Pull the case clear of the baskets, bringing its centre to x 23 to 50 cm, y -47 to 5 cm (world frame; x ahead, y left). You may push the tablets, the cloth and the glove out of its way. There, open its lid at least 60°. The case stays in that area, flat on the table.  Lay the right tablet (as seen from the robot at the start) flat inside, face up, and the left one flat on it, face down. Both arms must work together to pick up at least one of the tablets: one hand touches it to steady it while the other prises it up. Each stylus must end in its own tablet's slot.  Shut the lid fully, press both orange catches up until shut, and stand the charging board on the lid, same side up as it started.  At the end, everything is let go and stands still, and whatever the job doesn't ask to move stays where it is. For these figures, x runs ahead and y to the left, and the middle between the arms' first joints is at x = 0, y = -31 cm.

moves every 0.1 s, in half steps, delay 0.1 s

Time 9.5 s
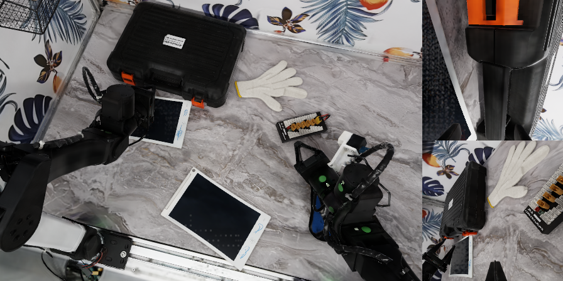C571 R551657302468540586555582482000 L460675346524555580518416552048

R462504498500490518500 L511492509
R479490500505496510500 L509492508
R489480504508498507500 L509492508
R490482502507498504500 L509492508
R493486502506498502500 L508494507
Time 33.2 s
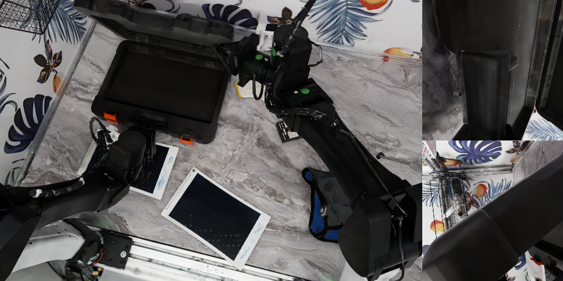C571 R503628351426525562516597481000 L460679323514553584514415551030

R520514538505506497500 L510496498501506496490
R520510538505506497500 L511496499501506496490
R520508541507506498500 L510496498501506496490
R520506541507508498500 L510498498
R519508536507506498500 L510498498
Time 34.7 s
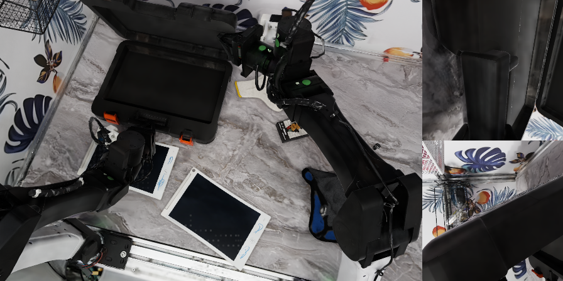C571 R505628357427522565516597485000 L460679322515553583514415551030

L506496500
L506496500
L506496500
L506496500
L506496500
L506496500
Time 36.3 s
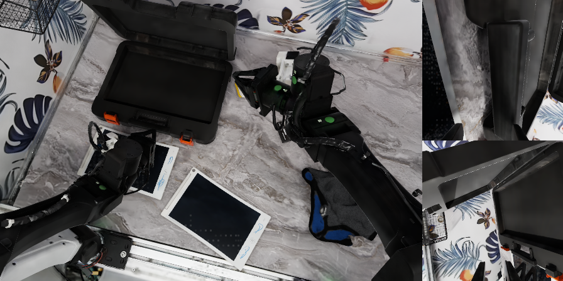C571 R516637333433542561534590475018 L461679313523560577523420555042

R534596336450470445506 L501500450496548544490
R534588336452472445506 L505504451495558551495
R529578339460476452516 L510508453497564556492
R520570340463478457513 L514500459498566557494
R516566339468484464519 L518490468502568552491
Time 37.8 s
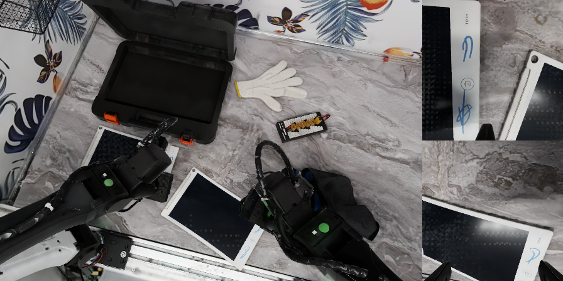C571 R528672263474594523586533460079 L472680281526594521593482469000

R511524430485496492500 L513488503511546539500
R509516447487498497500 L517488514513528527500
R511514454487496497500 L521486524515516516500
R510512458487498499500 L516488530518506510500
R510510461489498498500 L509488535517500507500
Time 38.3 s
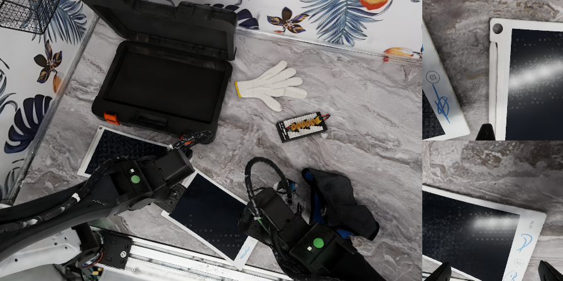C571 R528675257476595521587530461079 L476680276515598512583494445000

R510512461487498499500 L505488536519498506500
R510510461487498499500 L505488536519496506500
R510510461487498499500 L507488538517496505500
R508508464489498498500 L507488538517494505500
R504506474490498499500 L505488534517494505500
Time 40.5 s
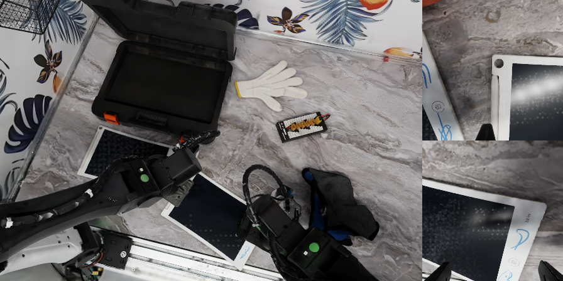C571 R527680253475595518587530460079 L479682283515596522583499445000

R489520509 L497520500500502500500
R493520508500500500500 L494518498
R496518505 L491518498497502503500
R499516504 L488518495
R499514504 L490518496
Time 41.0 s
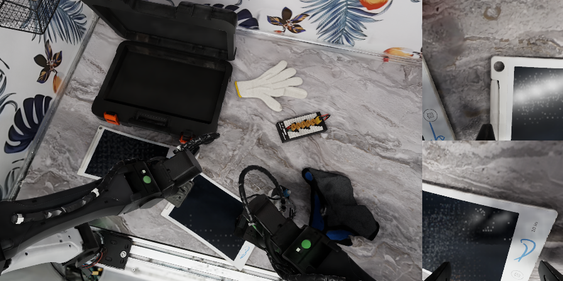C571 R526683254475595517587530460079 L479685283516596523583499445000

R500516503 L490518496
R500518503500500497500 L488520495
R502518501498500496500 L487518494496502505500
R503516500497500495500 L485516492495502506500
R503512500 L487512494496502505500
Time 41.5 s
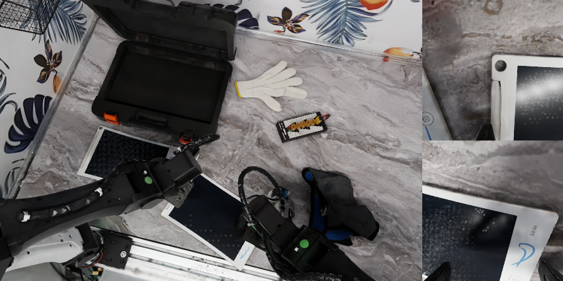C571 R527685253476596517587529460079 L479687282515596522583500445000

R503510500 L487510494
R502508501 L488508495
R502508501 L488508495
R502508501 L488508495
R502508501 L488508495
R503506503 L491506495
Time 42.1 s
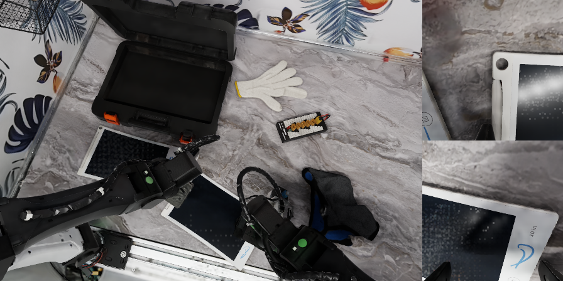C571 R527685253476596516587528460079 L478687282514597522583500444000

R503506503 L493504496
R503506503
R503506503
R503506503
R503506503
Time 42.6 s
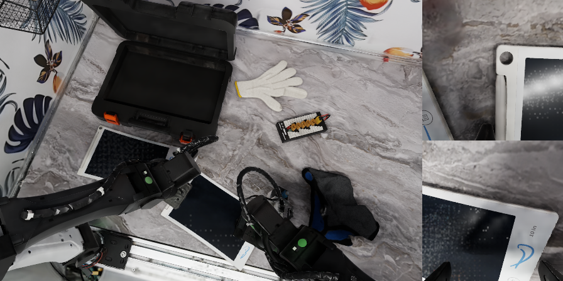C571 R527685253476596516587528460079 L477688282514597521583500444000

R503506503 L497496497499498502500
R503506503 L494494495497496503500
R503504503 L501492493
R503506503 L507488492500496500500
R503506503 L516488490
R503506503 L524488491
R503506503 L528488490
R503506503 L531488492503498497500
R503506503 L519498490500500500500
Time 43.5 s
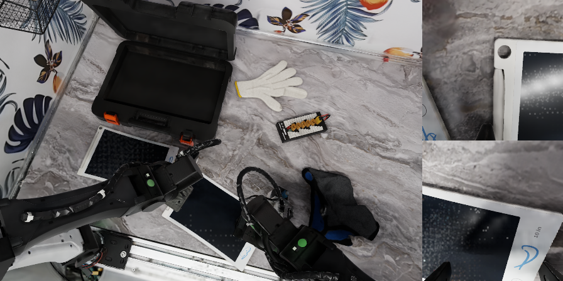C571 R527685253476596516587528460079 L478688280512597520583501445000

R503506503 L512506486497504503500
R499504504500502500500 L497520476489504509500
R498504506 L481532464483504514500
R486496517506500505500 L483532461482504511500
R472490526509500511500 L486532458481506510500
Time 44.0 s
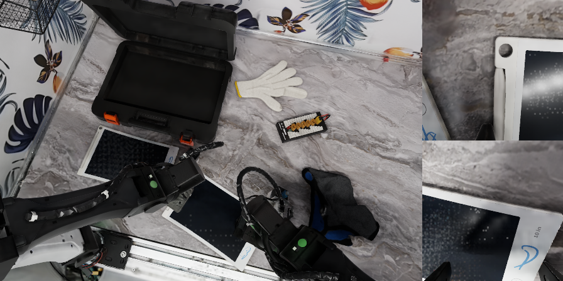C571 R527685253476596516587528460079 L478688280510597521584503445000

R461480535512500516500 L494530458479506506500
R448472545517498523500 L503530454479506503500
R441456549522498527500 L504528453477506502500
R436440555525498532500 L505528451476508500500
R437428559530502532500 L505528451477508502500
R439416564535504533500 L505528451477508502500
R439410566542508531500 L504528453477508502500
R438406565547508528500 L504528453477508502500
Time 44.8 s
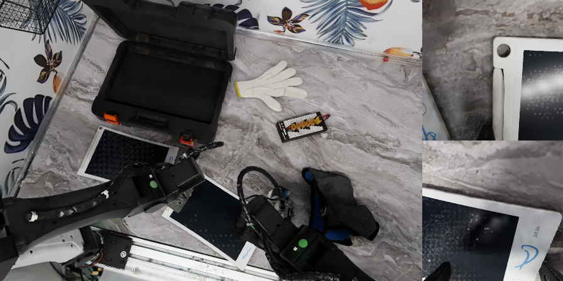C571 R527684254477595519587529459080 L478688280510597521584503445000

R436412558548508524500 L505528451477508502500
R435416553548508521500 L505528451477508502500
R434422548547508520500 L504528453477508502500
R434426546544508520500 L504528453477508502500
R434430546542508518500 L504528453477508502500
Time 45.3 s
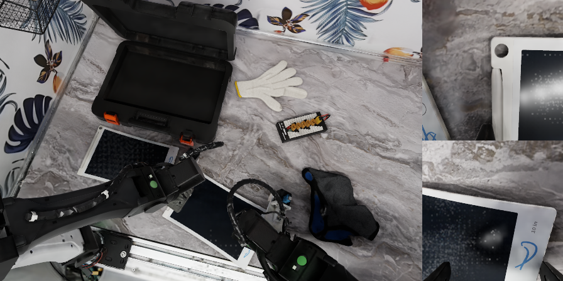C571 R527681255485593534588528462080 L478688280510597521584503445000

R433432543542508518500 L505528451477508502500
R433434543541508517500 L505528451477508502500
R435438541539508516500 L504528453477508502500
R435440538538508514500 L504528453477508502500
R436442537538508514500 L504528453477508502500
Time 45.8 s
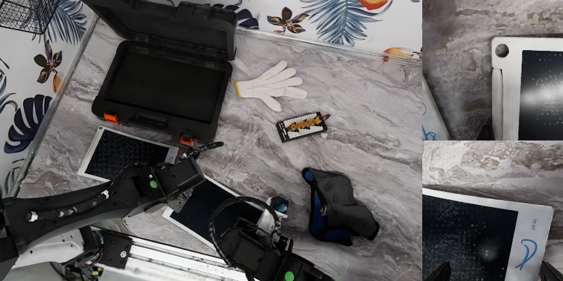C571 R526679254494589546591524466080 L478688280510597521584503445000

R436444534538510514500 L505528451477508502500
R436446534535512517500 L504528453477508502500
R436444534533518526500 L504528453477508502500
R437442535530524532500 L505528451477508502500
R439440537528530541500 L505528451477508502500
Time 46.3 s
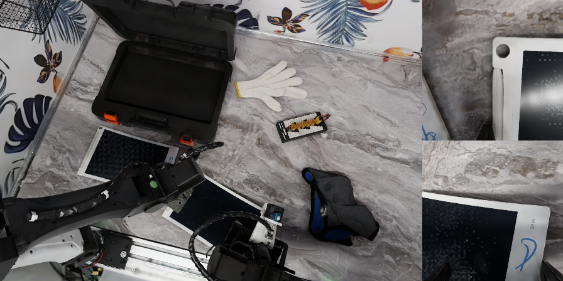C571 R526679254504583556592519465080 L478688280510597521584503445000

R440438538528534543500 L504528453477508502500
R442438539529536546500 L504528453477508502500
R440438538529536546500 L504528453477508502500
R439434537529530549500 L505528451477508502500
R437430535529524549500 L504528453477508502500
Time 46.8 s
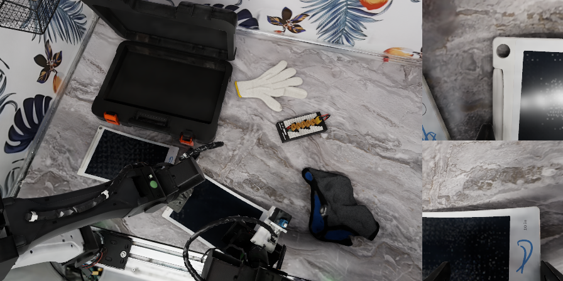C571 R526676255510579561583527451080 L478688280510597521584503445000

R437422530526514549500 L504528453477508502500
R438412528526504549500 L505528451477508502500
R438400528525500551500 L505528451477508502500
R439402527523500547500 L504528453477508502500
R442418527521500540500 L504528453477508502500
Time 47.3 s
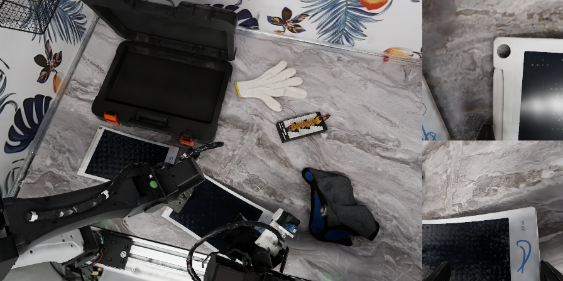C571 R525670255505576565577538449080 L478688280510597521584503445000

R444424525518500537500 L505528451477508502500
R444428525517500536500 L505528451477508502500
R444426525518500537500 L504528453477508502500
R446426525517500536500 L504528453477508502500
R448434523517500536500 L505528451477508502500
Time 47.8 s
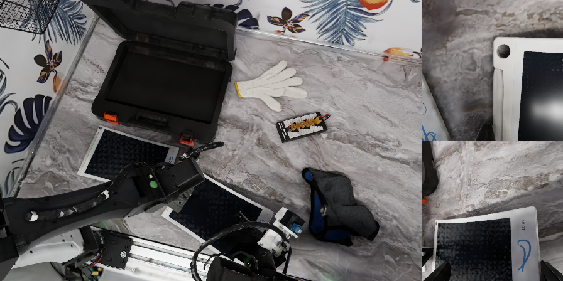C571 R524665256501575566576543451080 L478688280510597521584503445000

R449432525517500536500 L505528451477508502500
R451434523517502536500 L504528453477508502500
R451436523515502534500 L504528453477508502500
R453440523514502533500 L505528451477508502500
R456446523513502530500 L505528451476508500500
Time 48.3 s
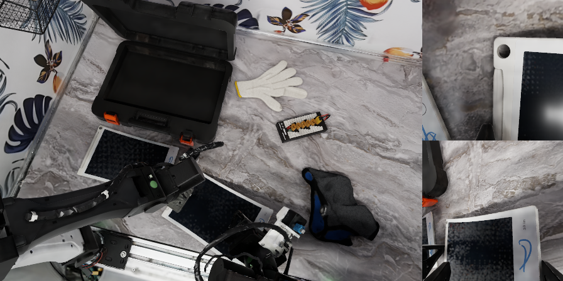C571 R523661256497573568574547452080 L478688280510597521584503445000

R460452521513502527500 L504528453477508502500
R466456518511502523500 L505528451477508502500
R469458518510502522500 L505528451477508502500
R471460518510502519500 L504528453477508502500
R477466514508502518500 L504528453477508502500
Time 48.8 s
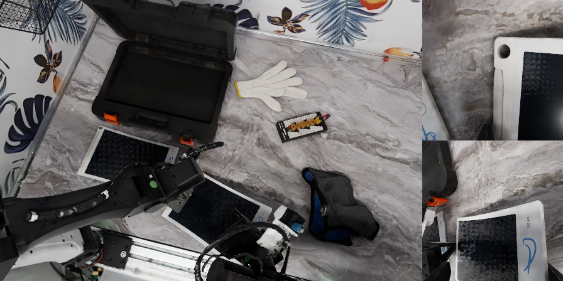C571 R520659258492571570570553453080 L478688280510597521584503445000

R489480509505502510500 L504528453477508502500
R502494504 L505528451477508502500
R507502501 L505528451477508502500
R508504499 L504528453477508502500
R508504499 L504528453477508502500
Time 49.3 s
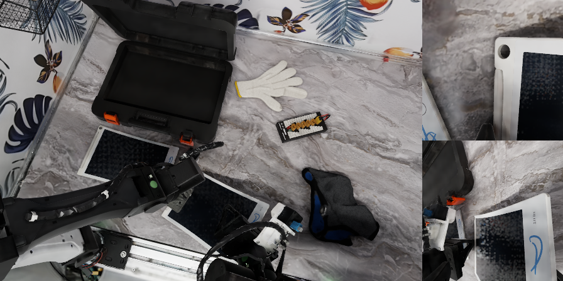C571 R516655259487568572566560455080 L478688280510597521584503445000

R508504499 L505528451476508500500
R508504499 L505528451476508500500
R508504499 L505528451477508502500
R508504499 L505528451477508502500
R506504500 L504528453477508502500
R504502498 L504528453477508502500
L504528453477508502500
L505528451477508502500
L505528451477508502500
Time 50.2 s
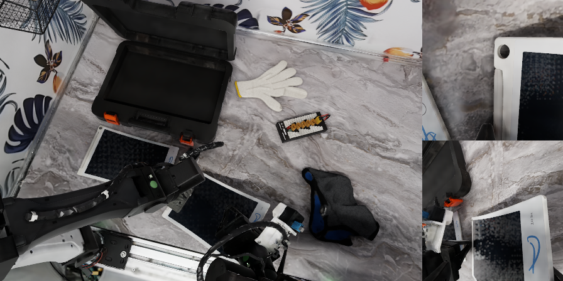C571 R518655259489569572567559454080 L478688280510597521584503445000

R483496501498490506477 L504528453477508502500
R467492501495478512477 L504528453477508502500
R459480507494472522466 L504528453477508502500
R452472509492466533477 L504528453477508502500
R458472508495468539469 L502528452477508502500
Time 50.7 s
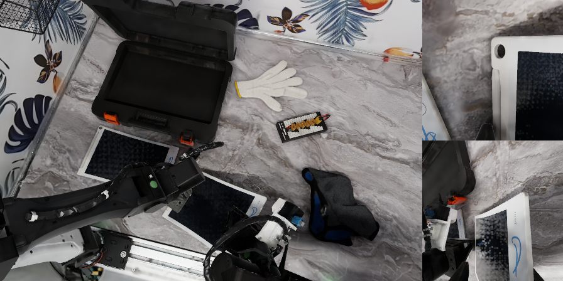C571 R516653261483569571567561457042 L478688280510597521584503445000

R465480504497468540481 L501526453476508503500
R477494499498476533482 L500518460480508501500
R486502495499482526491 L501508469483508501500
R488508492498488517487 L503502476487506499500
R489510491499492510492 L505494483490504499500
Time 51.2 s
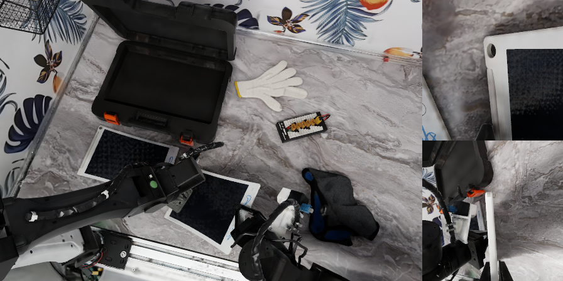C571 R516650263466564569559571463006 L477688280510597521583504445000

R488510492496494510500 L508490488493504496500
R490512494496496510500 L511486494495504496500
R490512494498496509500 L511484494495504496500
R490512494496496507496 L517482499500502494500
R490512494496496507496 L519478506502500491500
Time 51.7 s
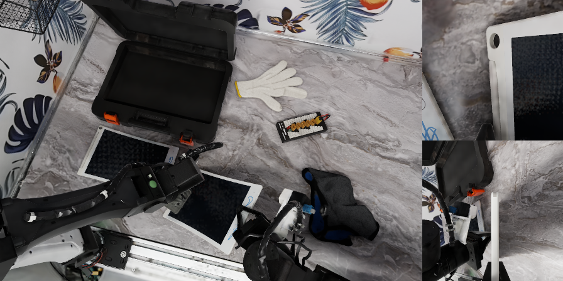C571 R517650263465563569559572464004 L477688278509598519582503444000

R491514492496496507496 L522474511505500491500
R491514492495496506496 L524472513506498490500
R491514492495496506496 L524476513505498491500
R491514492495496506496 L521478510504498493500
R491514492495496506496 L521480510504500493500
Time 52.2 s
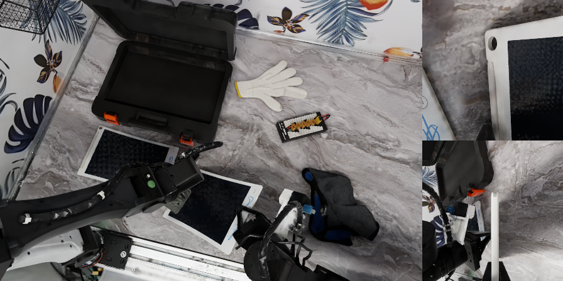C571 R517650263465563569559572464004 L477687279510598519582503443000

R491514492495496506496 L519482509504500493500
R491514492495496506496 L518484510504500493500
R491512492495496506496 L519484509504500493500
R491512492495496506496 L517484507504500493500
R491510492495496503496 L513488506502500494500
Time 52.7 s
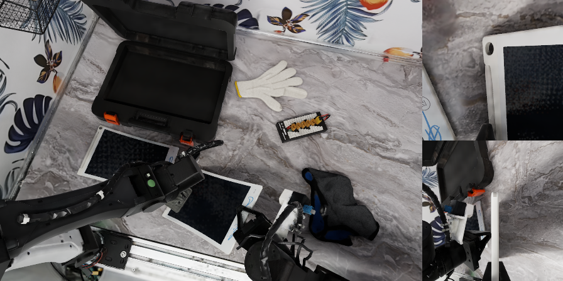C571 R517651263464562569557573464004 L478686280511597520583502444000

R494508492496496502496 L507496501
R495506493 L504500498
R497506495
R497506495
R497506495
R497506495
R500504494500496497496 L481498497497506503500
R505500494502496494496 L463496494495512506500
R511496488507496492496 L431488500493516505500
R519490485511496488496 L398488507495516509500
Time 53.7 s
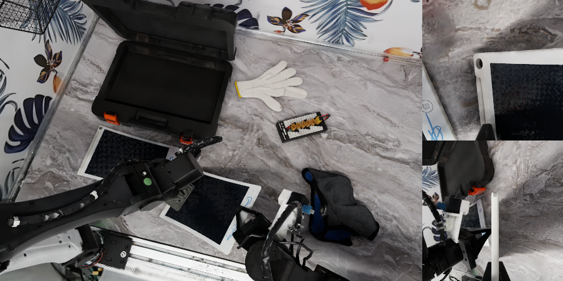C571 R516651263462562568556574464004 L479683281516597521581499442000

R523474480512494489496 L372492521500512506500
R527460481515494492496 L369494531506512502500
R519430487517492502496 L368500544513506501500
R505402494521490513496 L373504551517504499500
R490370526526488528496 L376508554518502497500
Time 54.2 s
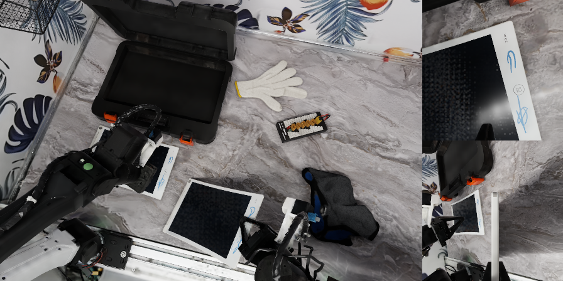C571 R518649257458563565560573468004 L456677292520594530585499447000

R480344554532488539496 L379508559520502496500
R477352599538492541496 L381506560521500494500
R470364625541492541496 L381506560522498493500
R460394643541492536496 L387512553518496495500
R453412651540490533496 L396512549515494495500
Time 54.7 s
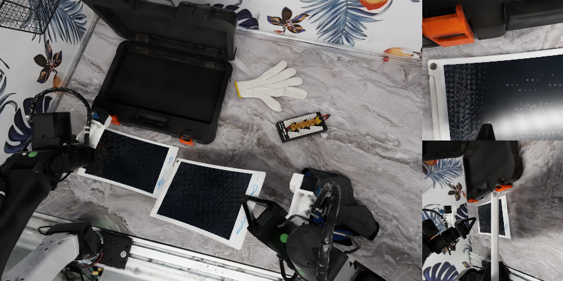C571 R517638270447553566549583474004 L427677305516588544592502462000

R448422651540490530496 L420506539512494495500
R447420655542492531496 L437500535510494495500
R447418658543494530496 L464498519505498497500
R450418661542494528496 L483504507500498497500
R451424662540496527496 L497506497
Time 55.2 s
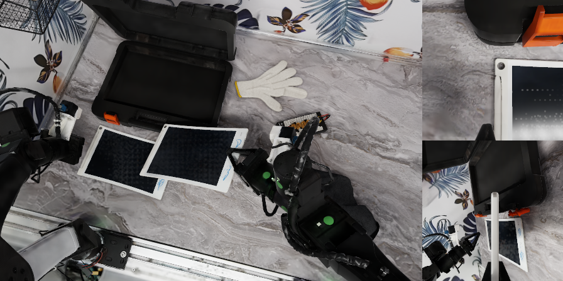C571 R510645296439548564542587475004 L411679311514586549596501471000

R454430662539496526496 L501506496
R455438660536498523496 L501506496
R458446660533500521496 L501506496
R459456653529508515496 L501506496
R460468646526514510496 L501506496
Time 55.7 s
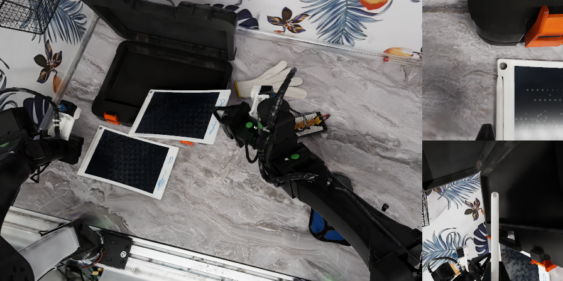C571 R502651324433540563534591479004 L411679311514586549596501471000

R453476624523518504496 L503504497
R445484609521520500496 L503504497
R438484589521516497496 L503502497
R436488577520512496496
R452486564518508497496
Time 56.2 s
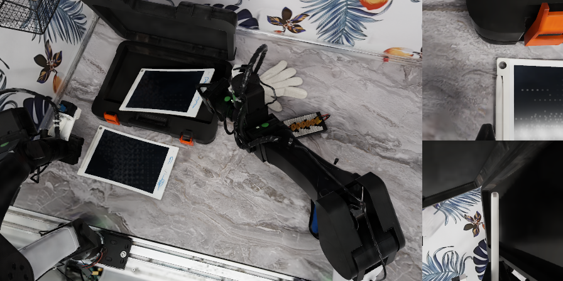C571 R491658342435539565534592480004 L411680311515586549596500471000

R469484560518508497496
R489482552518510497496
R500484545517510496496
R505480536517510496496
R506480532515510495496
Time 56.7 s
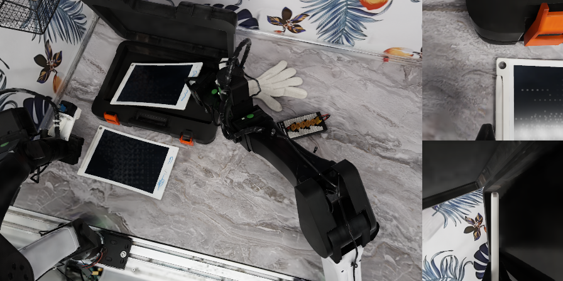C571 R484660348433537565533593482004 L411680311515586549596500471000

R509480529515510495496
R509480529515510495496
R509480529515510495496
R509480529515510495496
R510480525514510496496
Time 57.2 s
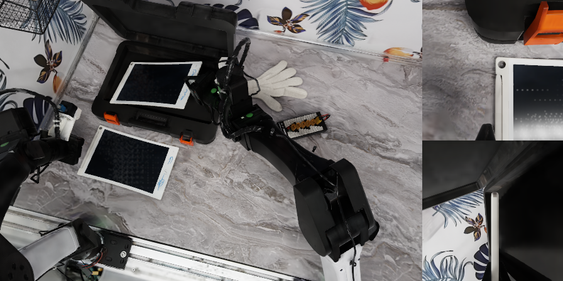C571 R484660349433536565533593483004 L411680311515586548596500471000

R511484521511510496496
R508486515508508499496
R502482510506504502496
R498478506506502505496
R495476503505500507496
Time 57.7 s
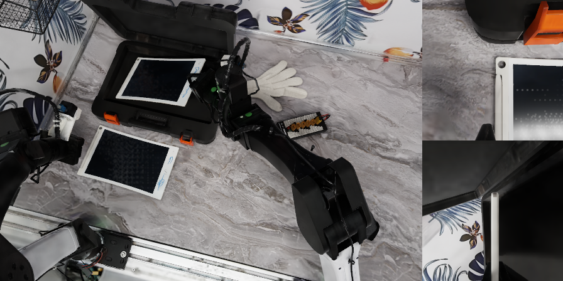C571 R486660352438536570537592485004 L411680311515586548596500471000

R496480502503498505496
R497484500
R496488499
R495492496
R497494497
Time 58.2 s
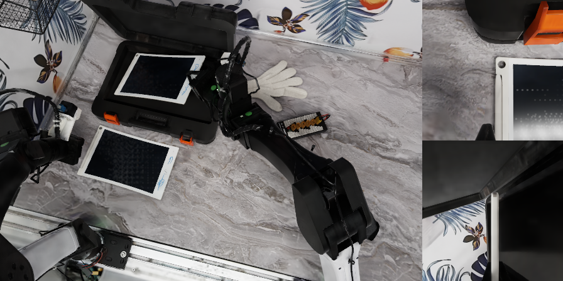C571 R486659353438534571535593486004 L411680311515586548596500471000

R497494497
R500494497
R500494497
R498496499
R498496499
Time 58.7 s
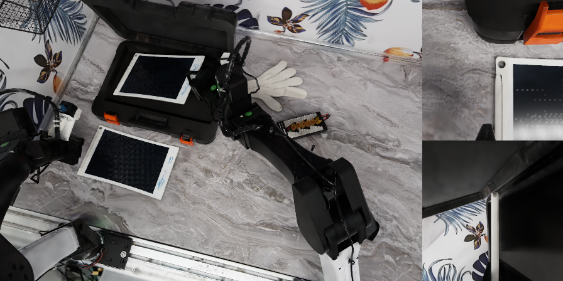C571 R485658352437534570535593486004 L411680311515586548596500471000

R500496500
R501496498
R500496500
R497500500 L496502507502500501500
R495504503503496500496 L492504515506502502500
R493514508503494500496 L491514516506502502500
R489524512501492498496 L490522518507500504500
R488542514500492497496 L494524513506500502500
R491562516497494495496 L495522512
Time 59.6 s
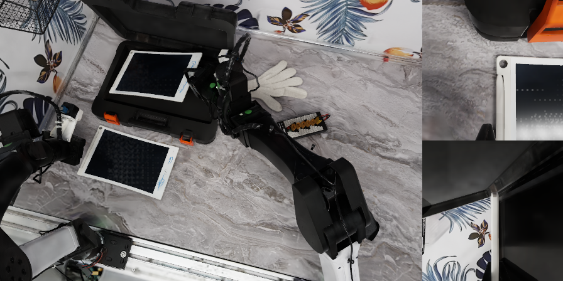C571 R484656353435531569533594489004 L411683311515586548596500471000

R497570513494496492514 L495516512
R499564513494498492509 L495512512504500501500
R502556507494500489517 L495510512
R506560502490502484509 L494508513
R514584496485502468514 L495510512
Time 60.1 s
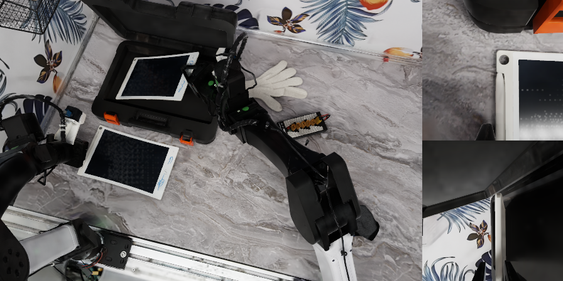C571 R482658356433530568532594490020 L411687311515586548596499471000

R521606489479502455509 L496510510
R529624485473502442512 L498510506502500501500
R534636482470502434508 L499510504
R534638479469502433505 L500510500
R531638474469502433500 L501510498497500500500
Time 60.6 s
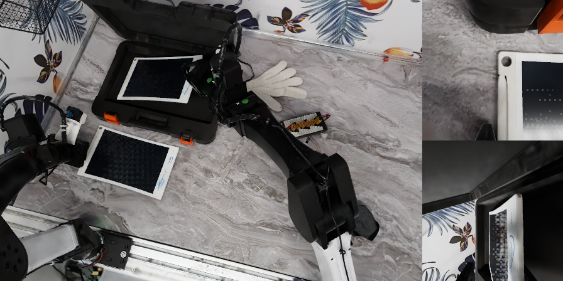C571 R485662357441544567549586486039 L410688311515586549596500470000

R531634471469500435500 L501510496
R530630468469500438500 L501510496
R532628464469500441500 L501510496
R533626462469498441500 L501510496
R533614462472498447500 L501510496
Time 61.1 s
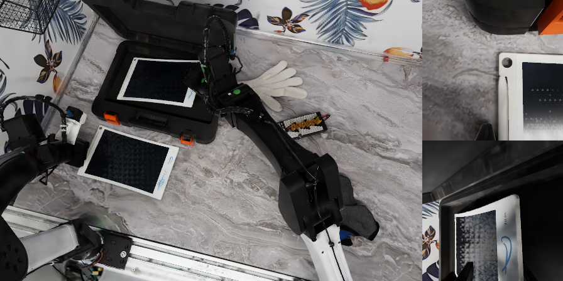C571 R487670357455563563568570479039 L410688311515586549596500470000

R530600465474498451500 L500510497
R526582467479498460500 L500510497
R520566475484498470500 L498510496
R524562473487498478500 L500510494
R524560473488498484500 L500510494
